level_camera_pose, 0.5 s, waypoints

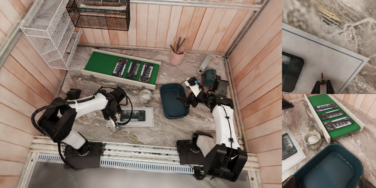R 227 757 404, -68 51 53, 62 2 78, 92. L -157 916 330, -1 100 0, -91 -1 -41, 10. Camera 942, 0 89 46, 100 0 0
R557689351432551553562502578092 L461729332499600500409499459010

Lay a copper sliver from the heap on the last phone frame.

R557689351432551553563502578093 L462732332500600501408500460009
